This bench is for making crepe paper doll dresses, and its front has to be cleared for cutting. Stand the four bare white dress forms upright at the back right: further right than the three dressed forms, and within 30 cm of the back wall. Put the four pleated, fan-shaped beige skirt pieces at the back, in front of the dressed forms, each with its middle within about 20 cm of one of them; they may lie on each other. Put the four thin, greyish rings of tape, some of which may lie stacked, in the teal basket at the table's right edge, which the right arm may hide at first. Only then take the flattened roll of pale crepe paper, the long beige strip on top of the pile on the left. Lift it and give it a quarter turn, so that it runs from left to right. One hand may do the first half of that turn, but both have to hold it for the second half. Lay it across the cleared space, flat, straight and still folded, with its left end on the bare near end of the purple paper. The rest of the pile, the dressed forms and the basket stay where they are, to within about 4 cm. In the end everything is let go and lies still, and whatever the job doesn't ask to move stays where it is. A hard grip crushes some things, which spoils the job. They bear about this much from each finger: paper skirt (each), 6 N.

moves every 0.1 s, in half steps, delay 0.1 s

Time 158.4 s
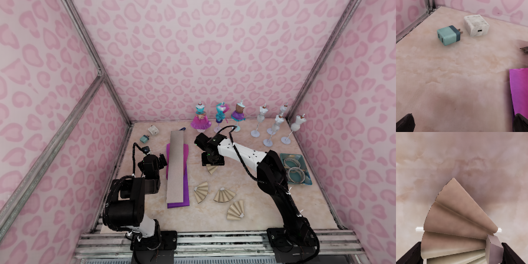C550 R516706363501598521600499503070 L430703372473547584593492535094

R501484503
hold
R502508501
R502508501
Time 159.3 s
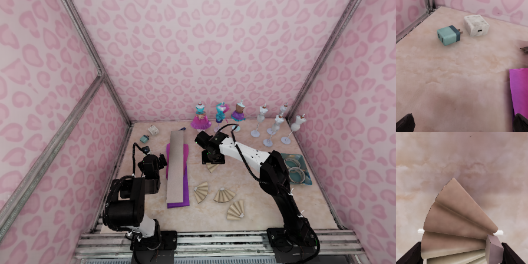C550 R516704364500597524600500502070 L430703372473547584593492535094

R500506500
R500506500
R500506500
R500506500
R500506500
R500506500
R500506500
R500506500
R505506512502498501500
R510508524504496500500
R523510546511492501500
R533510570517488502500
R534506572517488502500
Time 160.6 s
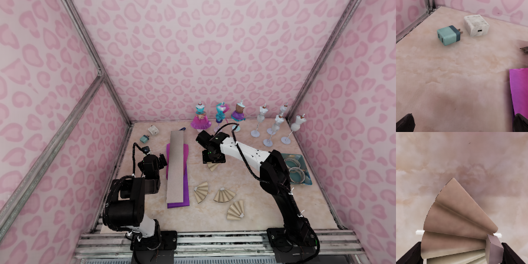C550 R520707369500597526600499506070 L430703372473547584593492535094

R529492581522484505500
R523486585526482507500
R525488586528480508500
R526482591528480508500
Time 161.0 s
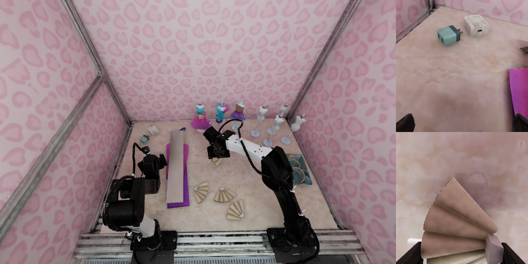C550 R526709380497595532599499512070 L430703372473547584593492535094

R528476596531480510500
R524472596531478510500
R514490584527480510500
R503498572522482510500
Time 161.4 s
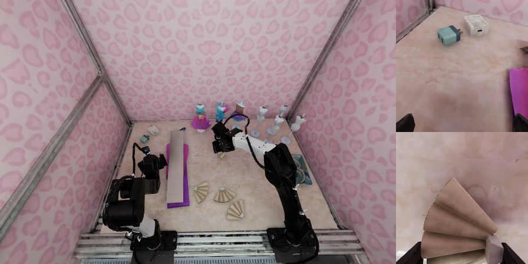C550 R533709395493590544598498519070 L430703372473547584593492535094

R492508557518484509500
R490522544511486508500
R489526528508488506500
R488526518503492506500
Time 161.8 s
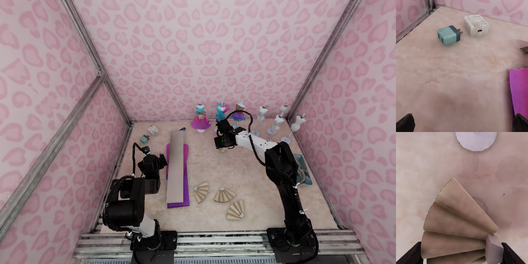C550 R534711401490587549597498524070 L430703372473547584593492535094

R487522516503494506500
R485520515502496508500
R486520513502496508500
R488518514502498508500
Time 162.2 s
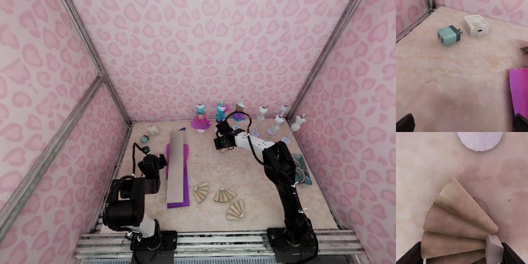C550 R533714402489587549597498525070 L430703372473547584593492535094

R488518514502498508500
R489520512501498507500
R491516509501498507500
R489508508502498505500
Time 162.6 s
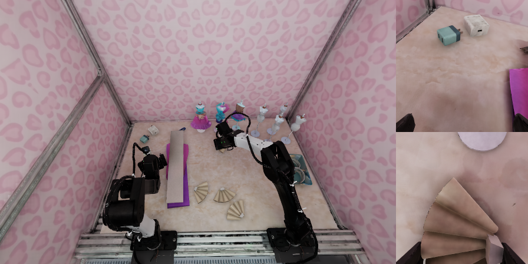C550 R533717403489587549597498525070 L430703372473547584593492535094

R489500508503498506500
R489500508503498506500
R490500506502498505500
R490500506502498505500
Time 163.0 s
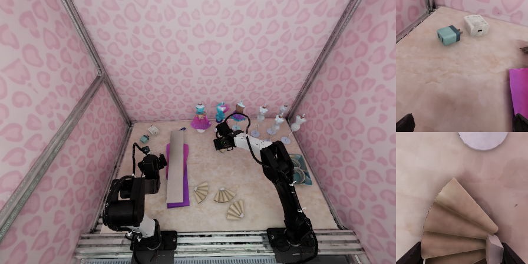C550 R533717404489586549597498525070 L430703372473547584593492535094

R491502504502498505500
R494502503
R496500503
hold
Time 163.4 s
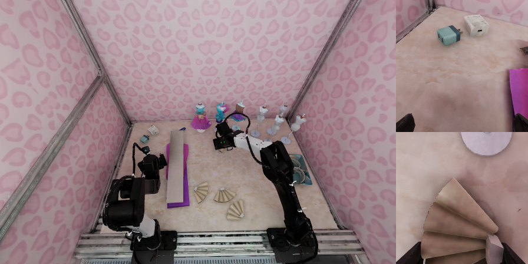C550 R531717404486585550597500526070 L430703372473547584593492535094

R502504496
R504504497
R504504497
hold
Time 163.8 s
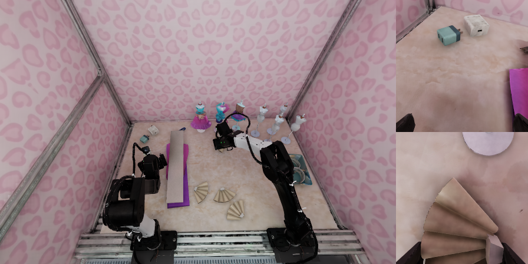C550 R532717404486586550597500526070 L430703372473547584593492535094

hold
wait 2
R500500500498500499514
R500500500498500499514
R500500500500500500508
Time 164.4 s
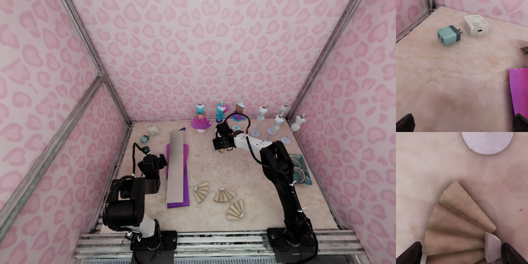C550 R532718404486586550597500526083 L430703372473547584593492535094

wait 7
R502478488
R506458476
R501436444497504501500
R492408417496510503500
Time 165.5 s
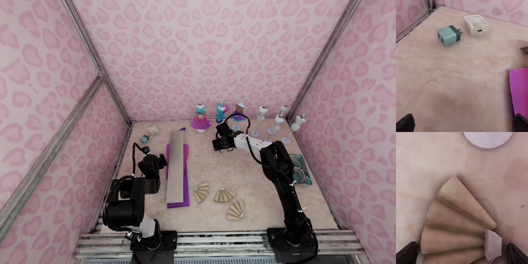C550 R534718399488588546597499525083 L430703372473547584593492535094

R474406409498516504500
R457422407500520504500
R457456407495524502500
R480482426493524501500
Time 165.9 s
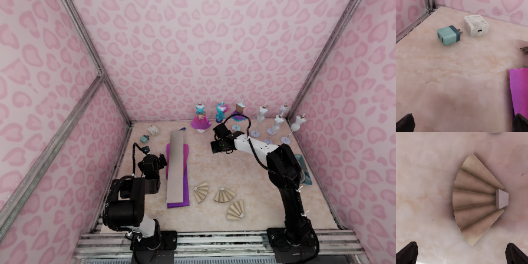C550 R526708388488588546598502521083 L430703372473547584593492535094

R487484430492526498506
R486478429494528499506
R477468420496530500500
R476464431499524502500
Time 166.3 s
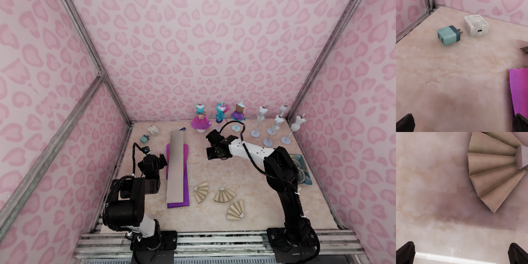C550 R523711377495591540599500511089 L430703372473547584593492535094

R476460431498524504500
R479458432498528504500
R474458425498530504500
R476456439501524503500
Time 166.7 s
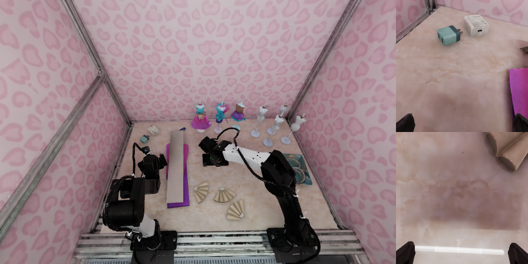C550 R518712365499593536600500502089 L430703372473547584593492535094

R472456438501524503500
R476460435499526502500
R472464424497530501500
R480474435498524499500
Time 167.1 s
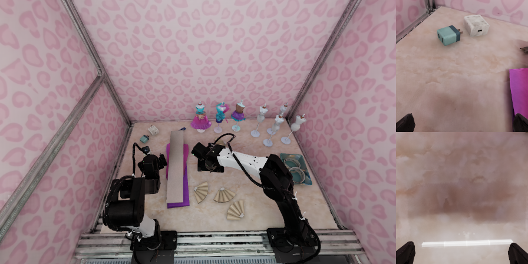C550 R510708353500594533600503492089 L430703372473547584593492535094

R481482433495524497500
R485490431494526494500
R478492422491528495500
R483498430494524494500
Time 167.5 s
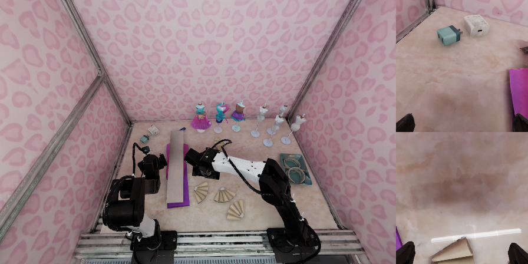C550 R505706345501595531599504484089 L430703372473547584593492535094

R487500430492522494500
R493500440492522494500
R492498443492520494500
R491496445492518494500
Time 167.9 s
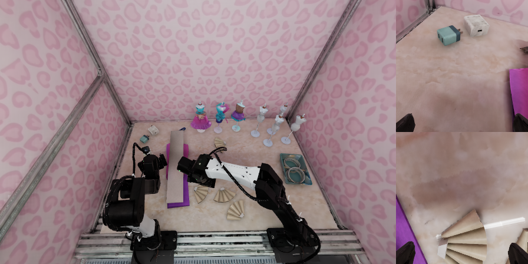C550 R501706336504596528597503476089 L430703372473547584593492535094

R495498450494516494500
R500498457494514494500
R506498463495512493500
R503498468497510494500
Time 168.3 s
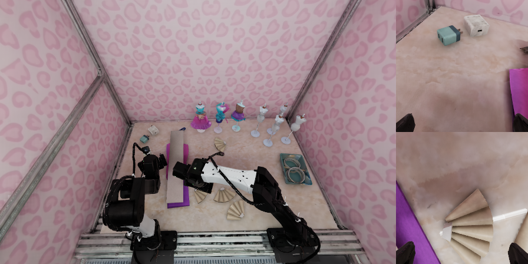C550 R498706331506597525595502470089 L430703372473547584593492535094

R503498470497508494500
R503498470497506494500
R503498470497506494500
R505498473497506494500
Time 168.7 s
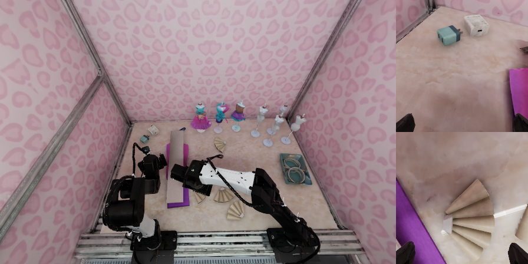C550 R497706328506597524594502467089 L430703372473547584593492535094

R507498479497504494500
R508498484498502495500
R509498487498502495500
R509498487499502493500
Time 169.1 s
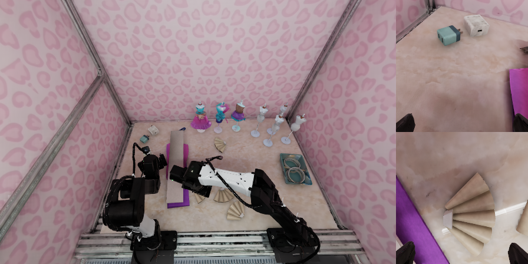C550 R497706327507597523594502466089 L430703372473547584593492535094

R509498487499502493500
R508498489
R506500492
R505500498
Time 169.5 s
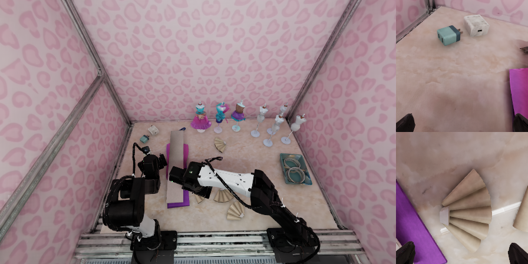C550 R498705325509597522594499465089 L430703372473547584593492535094

R504500502
hold
R500500504
R500500504
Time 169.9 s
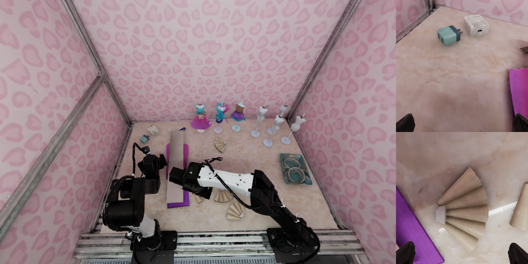C550 R498706325510597522594498465089 L430703372473547584593492535094

R500498504
hold
hold
hold
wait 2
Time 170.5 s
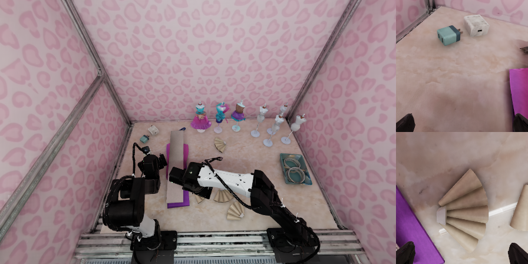C550 R498705325510597523594499465089 L430703372473547584593492535094

R502522505
R502540508499502502500
R504552509
R502540508
R497532510
R498530512
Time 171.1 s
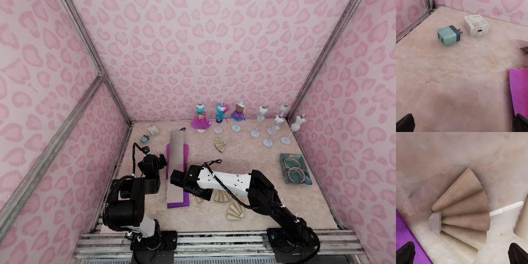C550 R498711325510597523594498465089 L430703372473547584593492535094

R501534512
R503534511
R502530508
R503530506
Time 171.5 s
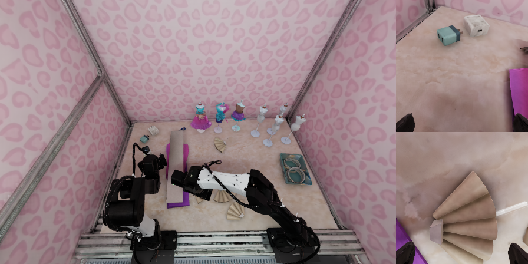C550 R498715327510597523593499464089 L430703372473547584593492535094

R504528509
R505528507
R505524507
R504518505
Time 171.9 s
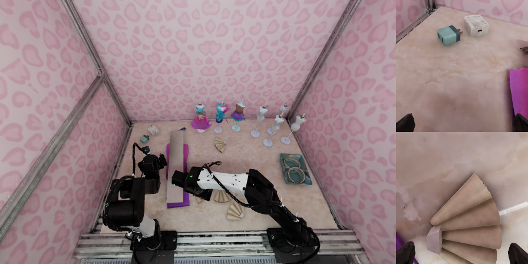C550 R499717327509597523593499464089 L430703372473547584593492535094

R503514504
R505512503
R505512503
R506512501
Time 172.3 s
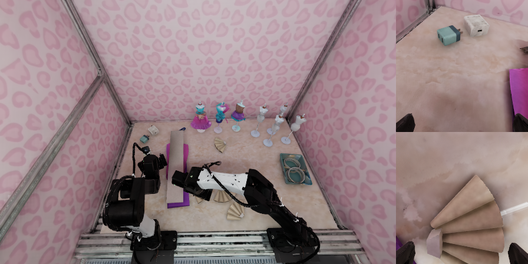C550 R498718327509597523593500464089 L430703372473547584593492535094

R506510501
R503506499
hold
hold
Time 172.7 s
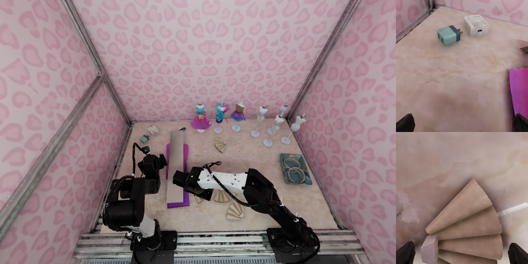C550 R499719328510597523594499465089 L430703372473547584593492535094

hold
hold
R499500497500502500480
R499500497500502500480
R501500498500502500489
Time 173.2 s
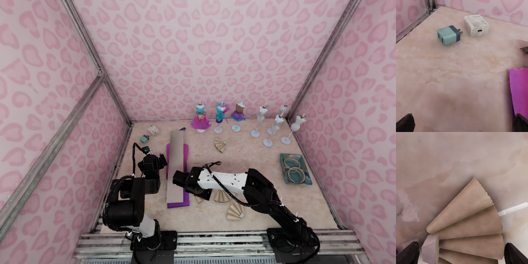C550 R499719328509597523594499465070 L430703372473547584593492535094

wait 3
R500488500
R500474500
R500442500
R500412500
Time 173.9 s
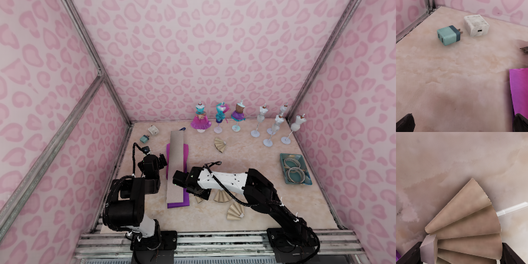C550 R499716328510597522593499464070 L430703372473547584593492535094

R500410500
R506422497
R514448496
R513464498
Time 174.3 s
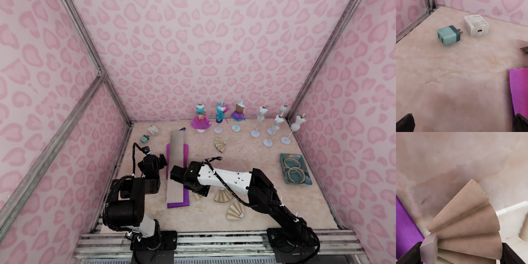C550 R498708328509597522593499464070 L430703372473547584593492535094

R510474498
R503474499
R499474502
R499474502
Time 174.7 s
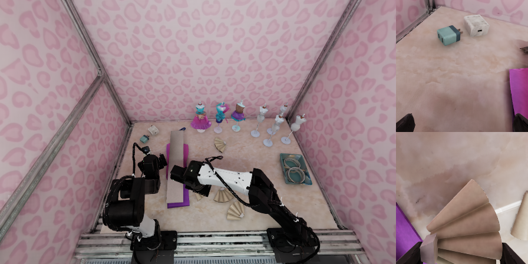C550 R499707328511597522593497464070 L430703372473547584593492535094

R498476504
R499480502
R499484502
R499484502
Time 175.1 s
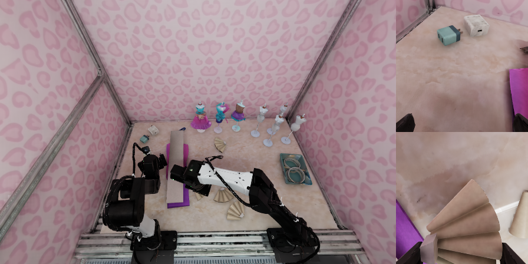C550 R499706328511597522593497464070 L430703372473547584593492535094

R497486501
R497488501
R499494502
hold
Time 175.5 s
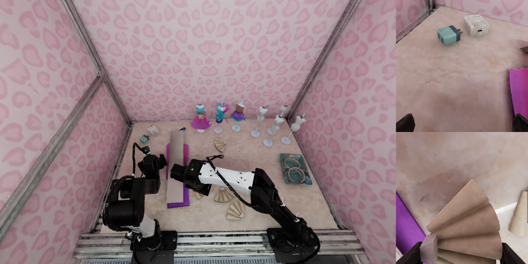C550 R499704328510597522593499464070 L430703372473547584593492535094

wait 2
R510502512501496498500
R521504525503494499500
R537504545505488498500
R551506566507486499500
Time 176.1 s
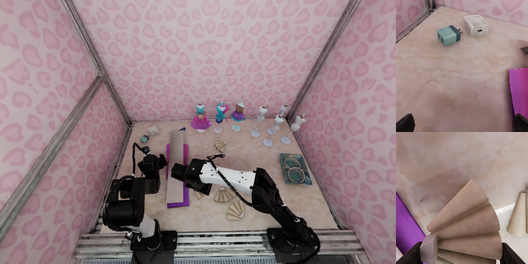C550 R502704329510597522594498465070 L430703372473547584593492535094

R552506577509482500500
R550508581512480499500
R546508579513476500500
R546510576513474500500
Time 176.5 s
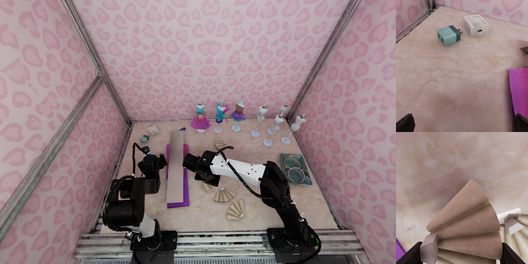C550 R512704341509596525595499469070 L430703372473547584593492535094

R531508562512478499500
R530506563512478499500
R534508568512478499500
R546512572512476499500
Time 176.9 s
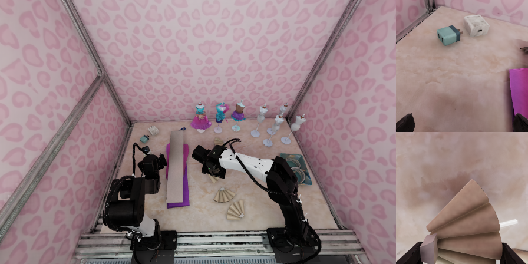C550 R519705350507596529597500477070 L430703372473547584593492535094

R537508563510480498500
R535506566512480499500
R534506568512478499500
R544508571512476499500
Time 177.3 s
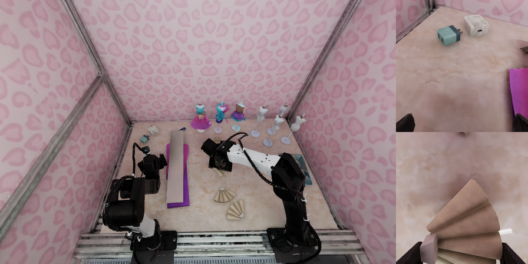C550 R528705359505595532599500483070 L430703372473547584593492535094

R534506559511480501500
R534506563511478501500
R531506564511476501500
R537508572511474501500
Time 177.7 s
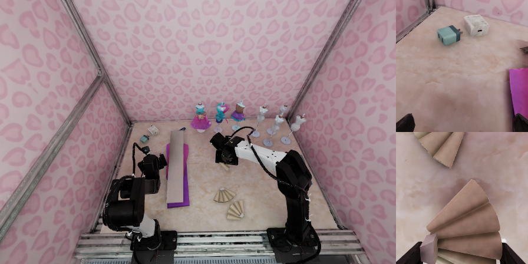C550 R536705369504593536599499490070 L430703372473547584593492535094

R528508558508478502500
R529508561510478503500
R528508562509476505500
R534508568509474505500
